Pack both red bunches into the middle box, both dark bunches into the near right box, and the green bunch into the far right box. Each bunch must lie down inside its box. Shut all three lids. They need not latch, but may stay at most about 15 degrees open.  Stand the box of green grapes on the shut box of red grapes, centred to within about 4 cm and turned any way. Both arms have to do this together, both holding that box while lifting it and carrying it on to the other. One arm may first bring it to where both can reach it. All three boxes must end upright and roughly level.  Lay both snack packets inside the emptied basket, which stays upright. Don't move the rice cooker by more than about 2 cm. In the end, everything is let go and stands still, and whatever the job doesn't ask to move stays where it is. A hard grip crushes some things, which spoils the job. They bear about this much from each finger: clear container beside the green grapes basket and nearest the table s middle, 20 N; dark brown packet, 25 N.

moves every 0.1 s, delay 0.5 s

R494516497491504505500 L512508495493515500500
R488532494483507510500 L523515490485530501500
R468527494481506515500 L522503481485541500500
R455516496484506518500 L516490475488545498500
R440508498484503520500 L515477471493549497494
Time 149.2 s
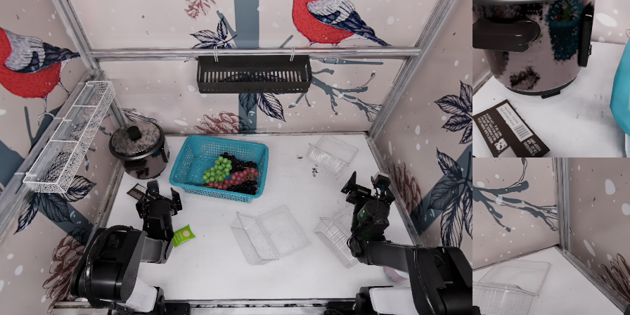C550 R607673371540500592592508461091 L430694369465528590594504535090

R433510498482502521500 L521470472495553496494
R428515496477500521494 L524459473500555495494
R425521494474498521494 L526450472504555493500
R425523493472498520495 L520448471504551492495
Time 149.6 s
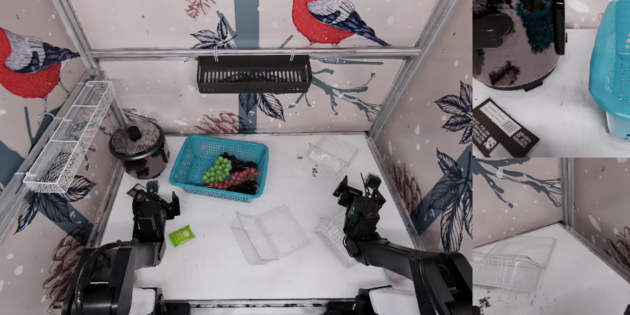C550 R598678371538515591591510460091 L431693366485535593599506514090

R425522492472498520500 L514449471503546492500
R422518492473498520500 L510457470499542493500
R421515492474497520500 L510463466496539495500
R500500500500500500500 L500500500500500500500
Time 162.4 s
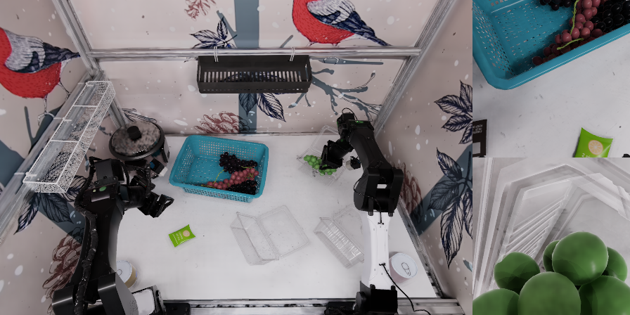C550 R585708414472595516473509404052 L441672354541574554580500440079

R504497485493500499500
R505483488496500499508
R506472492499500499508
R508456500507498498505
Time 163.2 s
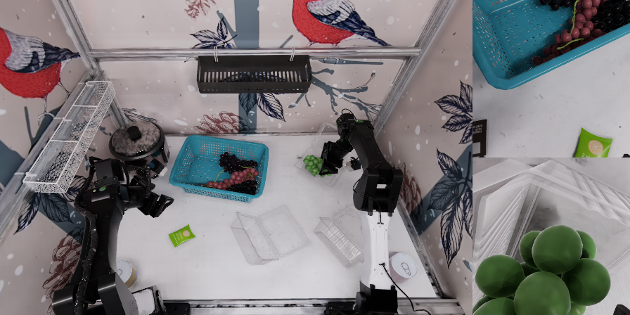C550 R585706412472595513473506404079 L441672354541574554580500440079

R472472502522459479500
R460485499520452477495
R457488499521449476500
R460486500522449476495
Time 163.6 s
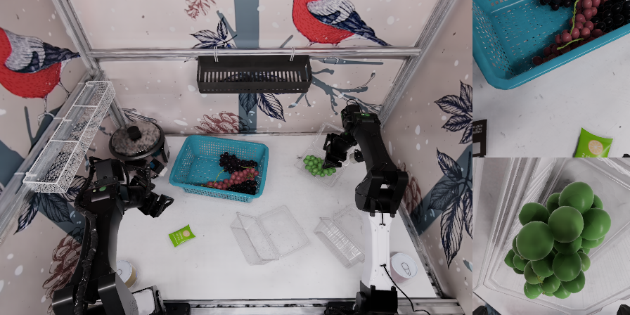C550 R585694413473594522479516404081 L441672354541574554580500440079

R463481500523450476500
R462478502524450477500
R461478501524449477500
R460480500524449477495
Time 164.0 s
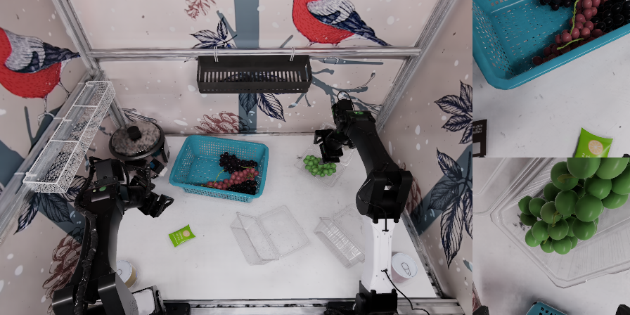C550 R574688410477593528520533408078 L441672354541574554580500440079

R459481499524449477495
R459481499524449477495
R458480500524449478500
R458479500524449478500
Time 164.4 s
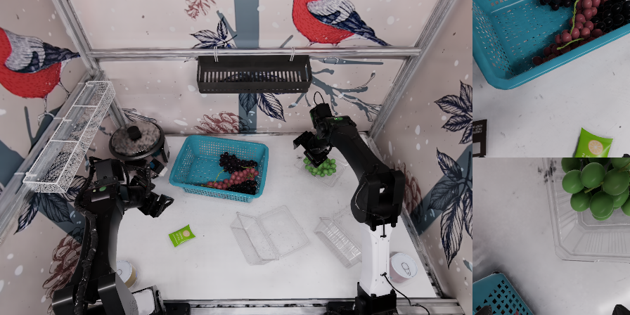C550 R558687407479592533568538437075 L441672354541574554580500440079

R458480498523449478500
R458481496523448479495
R458482495522448479495
R458483495521449480495
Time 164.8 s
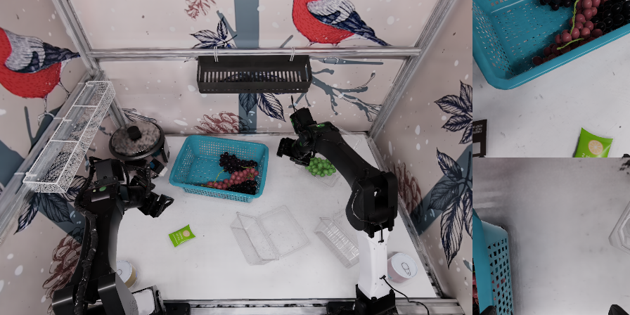C550 R543687403478590537595529486069 L441672354541574554580500440079

R457485494520450480500
R460486497518456483500
R464494498515461485500
R474502500510474489500
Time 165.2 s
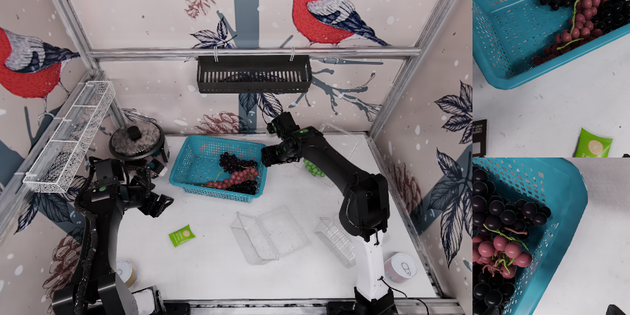C550 R529685399474588540592509539066 L441672354541574554580500440079

R482504503506484493500
R490502504504492496500
R494500505503495498500
R498500504502497499500
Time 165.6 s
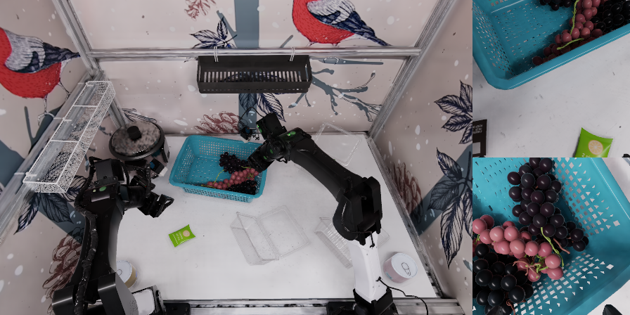C550 R515680396468585543563485576062 L441672354541573554580500440079

R498500504
R498500504
R498500504
R498501504
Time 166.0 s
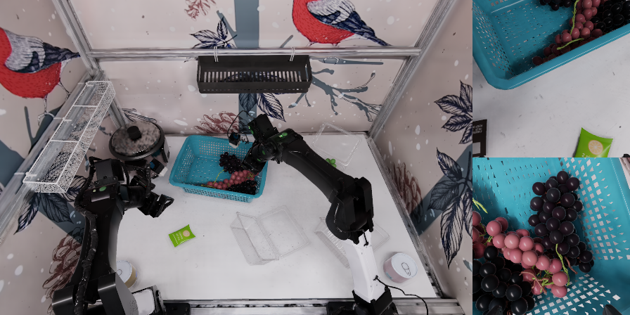C550 R510681395466584542548477585062 L441672354541573554580500440079

R499502503
R500502502
hold
R500499501
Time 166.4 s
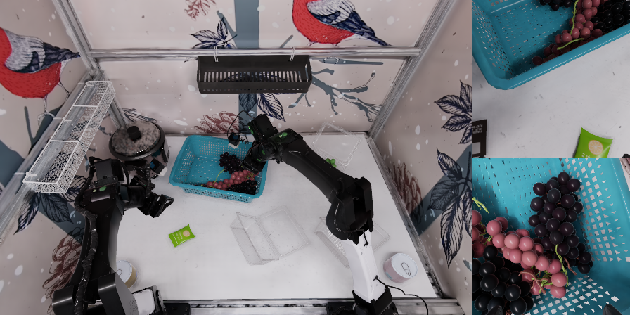C550 R510681395466584542546476585062 L441672354541573554580500440079

R500498501
R500498501
R500498501
R500498501
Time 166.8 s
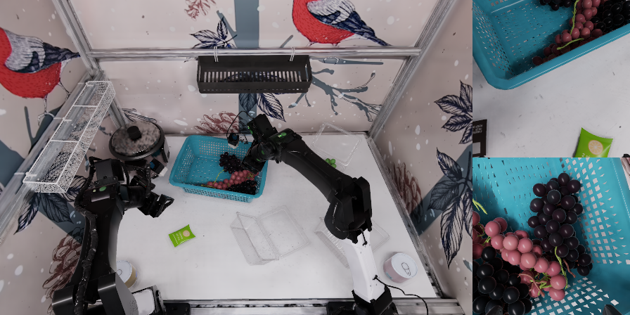C550 R509681396466584542545476586062 L441672354541573554580500440079

R500498501
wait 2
R497505512506499497500
R493511522511497493500
R486529530514495489500
R480546531513494485500
R476555527511493485500
R476555524509493487500
R482545520506494491500
R487535518504496495500
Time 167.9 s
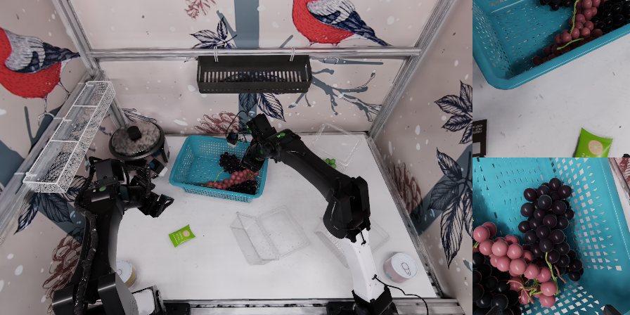C550 R508682400468582547544469584062 L441672354541573554580500440079

R492527515502498498500
R496530510499498499500
R500533508497499498500
R502536507496500498500
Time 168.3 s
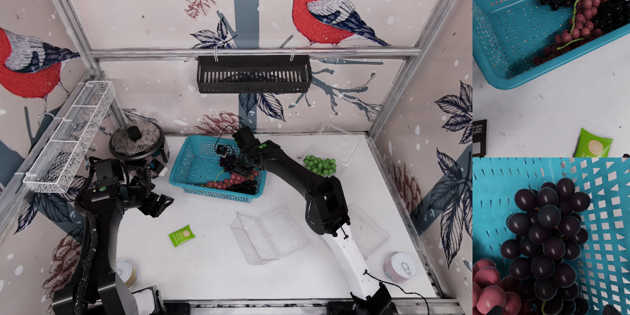C550 R502701408476582551533457584062 L441672354541573554580500440079

R504534503495500497500
R507531498494501496500
R509528496494501496460
R509526495494501496460
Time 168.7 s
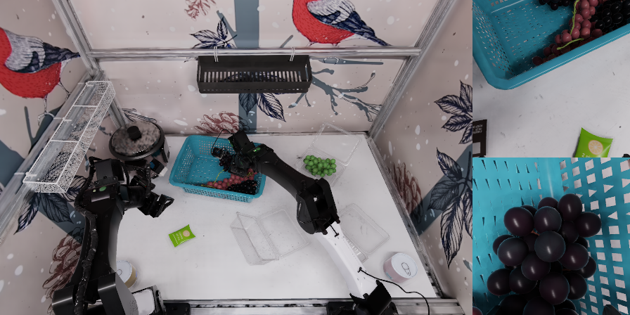C550 R498706413475580555531453583062 L441672354541573554580500440079

R510524495495501496463
R509525494494500496480
R509524493494500496483
R509523493493501496484
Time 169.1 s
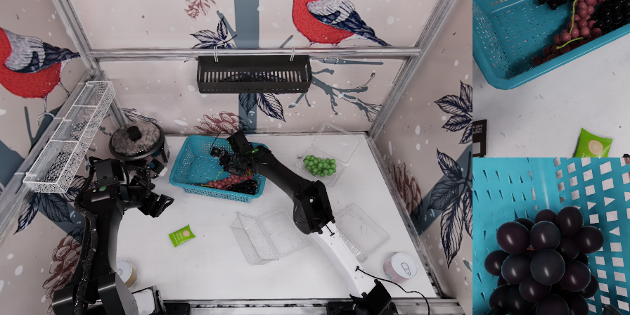C550 R496709416474579556531452582053 L441672354541573554580500440079

R510524492493501496484
R510523491492501496490
R509513492494501497490
R509503493495501497490
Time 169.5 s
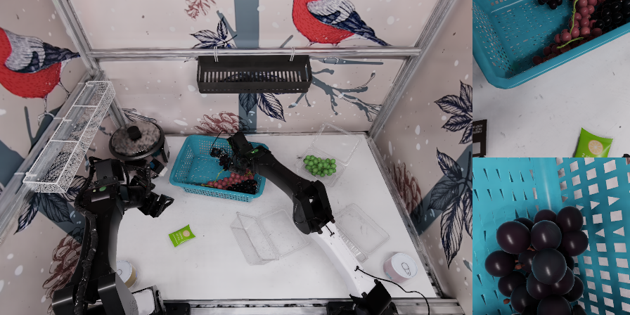C550 R496709416474578557531451582023 L441672354541573554580500440079

R507485495498501499490
R506466497501501501490
R507444495503501503490
R508422493505501505490
R510400490507502508490
R507381490511503512490
R507371489513505516490 L497501501499498501500
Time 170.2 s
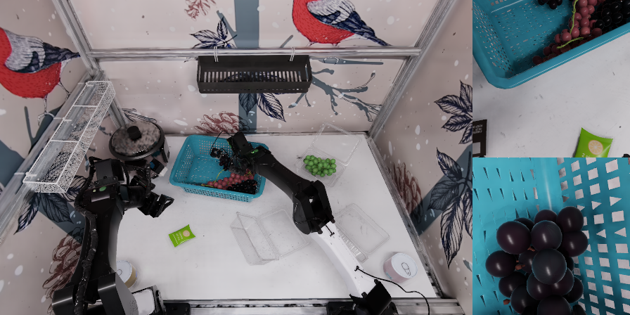C550 R496710416474578557530451582023 L441672354541573554580500440079

R507368488513506518490 L494502503499495502500
R523385473508509519490 L501503511497495505495
R537404460503512518490 L508504519496496508495
R553425444496514516490 L529506530492501513493
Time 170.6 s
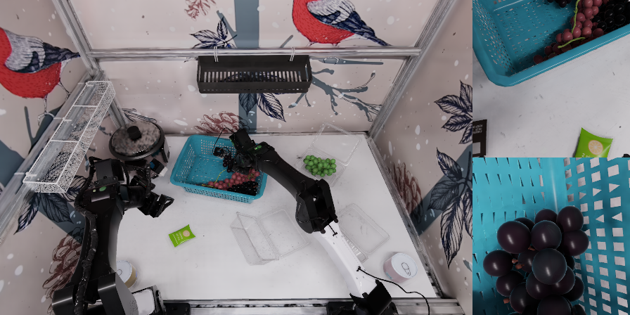C550 R501705413477582552530455584023 L441672354541573554580500440079

R558432443495516515490 L544510539489505516500
R560441441494516515490 L555513544486508518493
R558451437492515514490 L557515543485509520495
R556456436491514513490 L556515541484511521493
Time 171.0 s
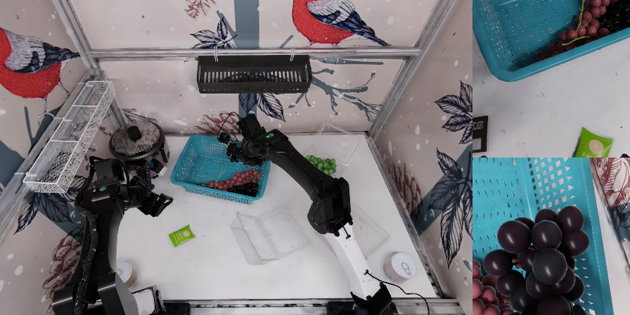C550 R507684406475581553538458582023 L441672355539575554582500442076

R555459436492513513490 L555514538484513522495
R553462437493512513490 L550513535486512521494
R553467437494510512490 L546514529487511519500
R550472440496508512490 L538511527493508513500
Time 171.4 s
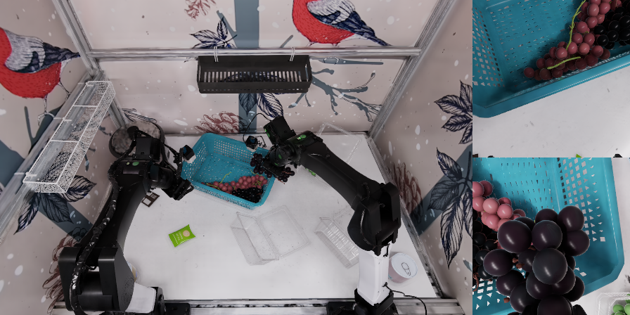C550 R530677386480588542554474580023 L460672368535584542573504432067

R549479442497507512490 L532508527498506507500
R548486443499506512490 L515509513498504506500
R546491445500505511490 L504511503497502505500
R541494452502505510490 L497515494495501506500
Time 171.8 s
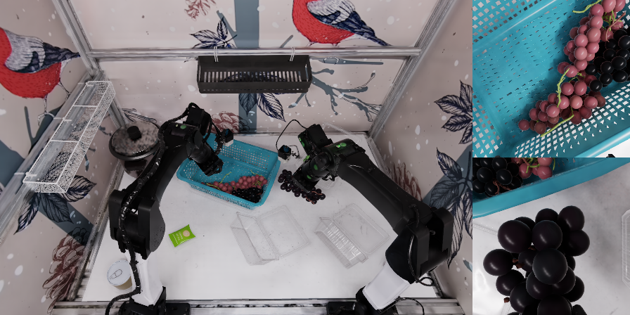C550 R552674365482594529568490573023 L482672386527592529560508420059

R537495458504504509490 L497515494496501506500
R529493474507505506490 L498514497497501505500
R523491486509505503490 L498513498498501505500
R508486498511500501490 L498513499498501504500
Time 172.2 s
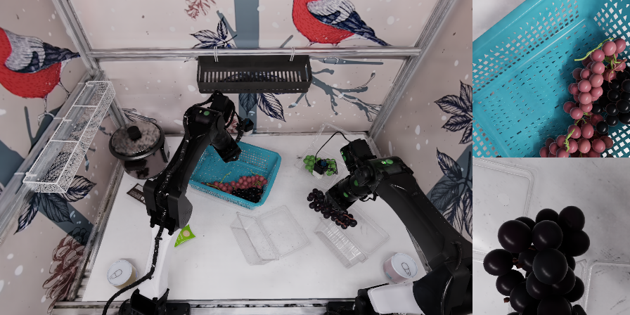C550 R573675346479596520579505561023 L494670395526592529554511417059

R499484503512497500490 L499512499498501503500
R494482506512496500490 L500507500
R494482506512496500490 L501504501
R494482507512496500490 L502503501
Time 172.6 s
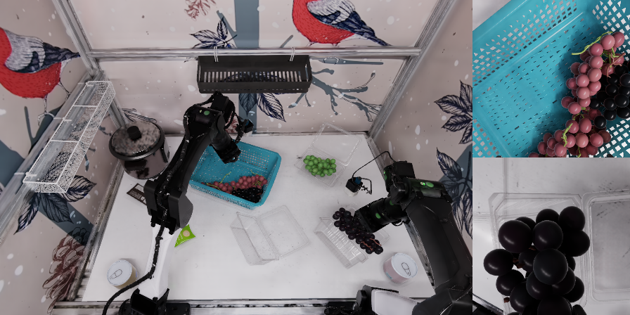C550 R589679332476596517587514546023 L493671394525593527554510417059

R494482507512496500490 L502501501
R495484506510496500490 L502500501
R496488506507497500490 L502499501
R499492506505499500490 L501498501
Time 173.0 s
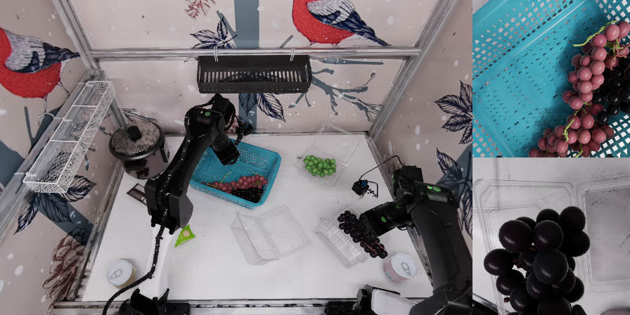C550 R591680331476596517589514544023 L492673394522594526554510416059

R500494506503500500490 L501497501
R501496504 L501497501
R501498502 L501497501
L501497501
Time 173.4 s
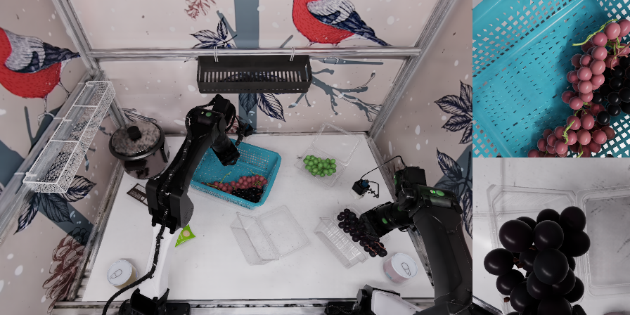C550 R590677331475594523587512547023 L492675394521594525553510416059

L501497501
L501498500
hold
hold
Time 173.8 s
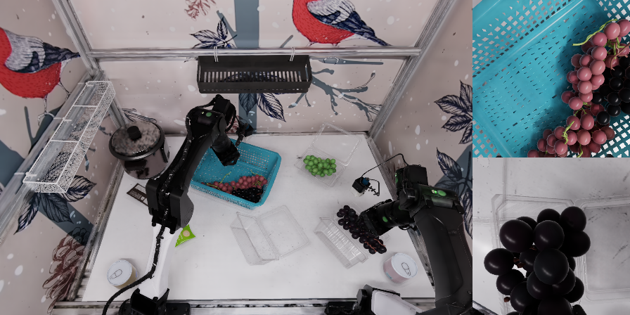C550 R589676332475593526587510548023 L492675394521594525553510416059

hold
R499505515507499503490 L500501499504512502500
R497509531515498506490 L500502498509525504500
R498527527512501505490 L492505485510537508500
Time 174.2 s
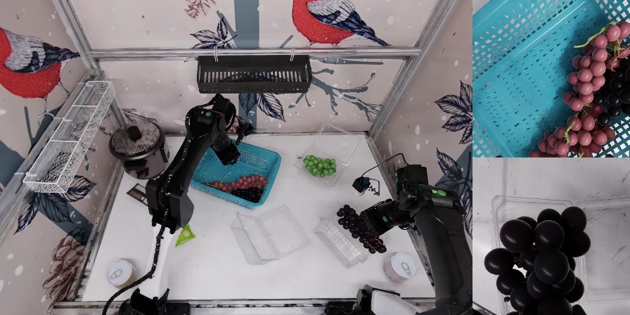C550 R590675332475593526587510548022 L492674394522594526553511416059

R499541516507503502490 L486496475513545509500
R495544504503504500490 L481489470514548509494
R491540497502505500490 L480489469514549509494
R487533495503505499490 L478495471512545509495
R486531494503505499490 L476503471510542510500
R486529495503505499490 L480506478508533508500
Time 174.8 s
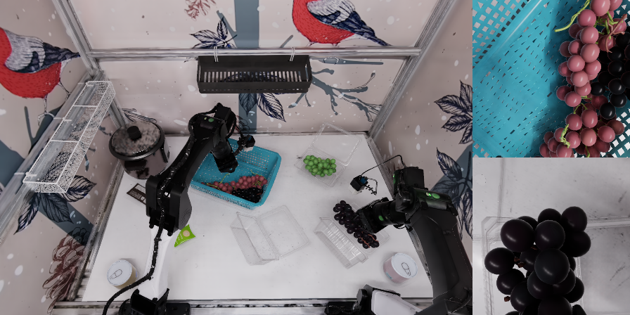C550 R589681337471590532586510550022 L491683390520596519532512406059

R488529496502504499490 L485507485508524505500
R491529496501504498490 L492511496507512502500
R494530496500504498490 L496517502505503500500
R495529493499501498490 L498517504504499500500
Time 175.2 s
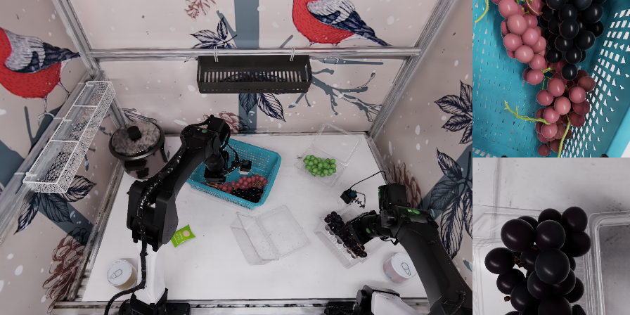C550 R584694334470590532586512549022 L485685378519597517485519403052

R495529489498499498490 L499517502502499500500
R499524480495497499490 L497512498499499501460
R504521470492496500490 L495507494497499502460
R510516467492497500490 L495504494497499502476
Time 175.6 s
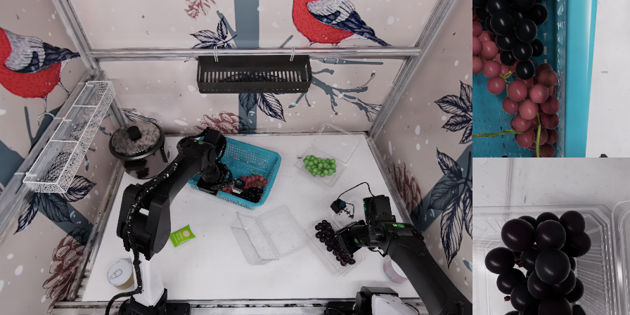C550 R578703332468589533585512551022 L481692372518597515462521410051

R513516466492497500490 L495503495498499501495
R514516467492499499490 L495503495498499501495
R513516470491500498490 L495503495498499501495
R510516476491501498540 L495503496498497501504
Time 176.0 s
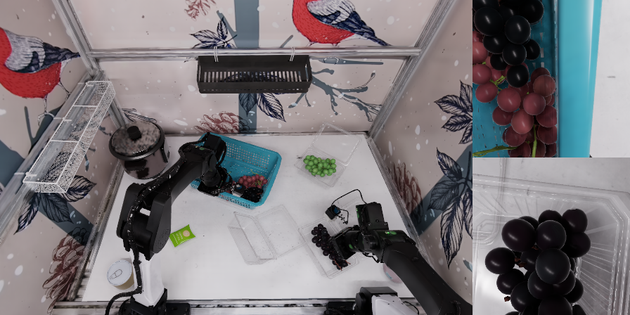C550 R576708330468588534584510553022 L481697373518597516462522410024

R507515482492502498540 L495503497498495501500
R504514485493502498540 L493503498498491501500
R503511489495502498514 L491502499499486501500
R502512486493501498507 L489502499499482501500
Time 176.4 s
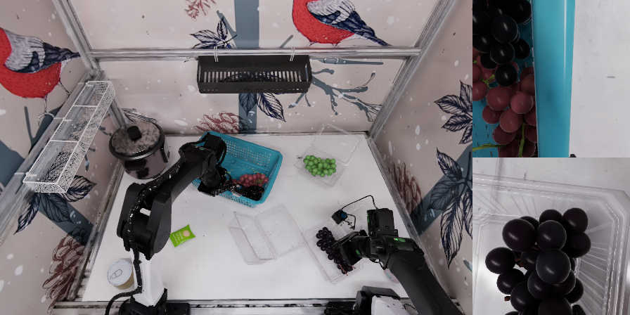C550 R580708327467587536584510553022 L481697373518597516462522410014

R502513482492500499500 L487502498498480502500
R502505478490499499500 L486502497497481502500
R502497475490499499500 L485502495496482502500
R503485475491499500508 L487502494496487502532
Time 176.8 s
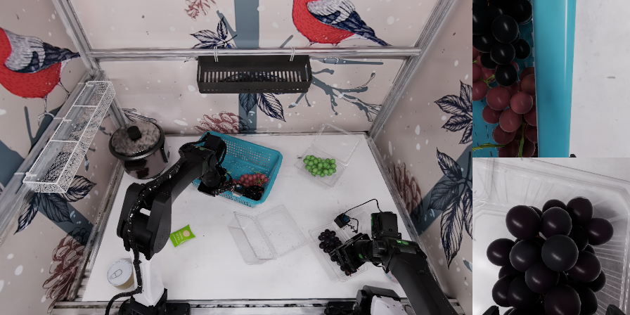C550 R582709324468588534585511551070 L482697373518597516463522410014

R505474479493500500508 L488502493496492502532
R505462485494501500505 L490500494498495502520
R502453488495501500500 L492497497499497501500
R497451506500496499500 L491498494498497501500
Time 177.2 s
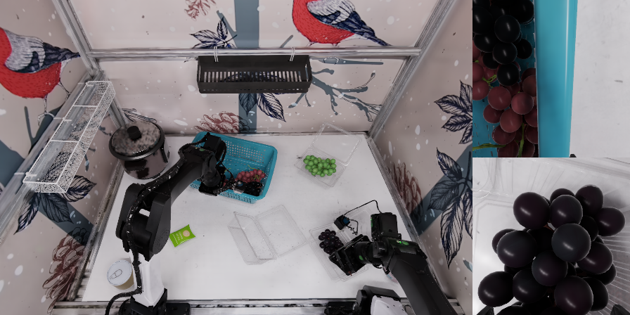C550 R582710321467590530585514552073 L481697374517597519474523406014

R494455522504492499500 L491497492497497502500
R483469540504482499500 L488488487495497502500
R475480553502475500500 L486478483494497502500
R469487556500470500500 L486461484495495501500
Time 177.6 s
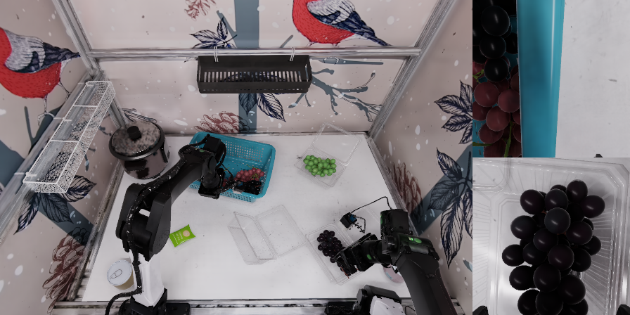C550 R583699320468590529585514550081 L480698372515597517479520404045

R468488556499468501500 L486447485496493500500
R468486553499468501495 L492443491496488498500
R469484551499467501495 L497447496496483496500
R469486549497468501495 L506461508492473494500
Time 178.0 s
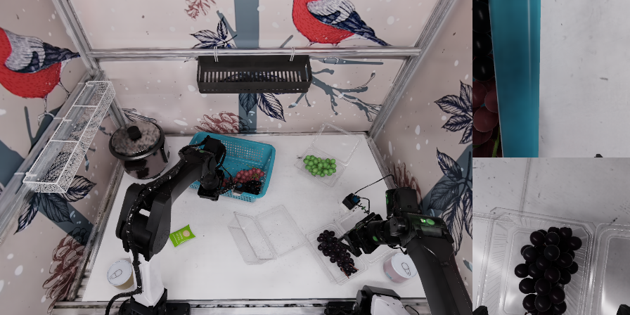C550 R581683329466589531579509560081 L479699371513598514479517404046

R470488546495468501500 L513475517487465491500
R473490542494471501500 L520489531485459488500
R477493536494474500500 L522497537485457486500
R483496529496482499500 L522492542493461483505
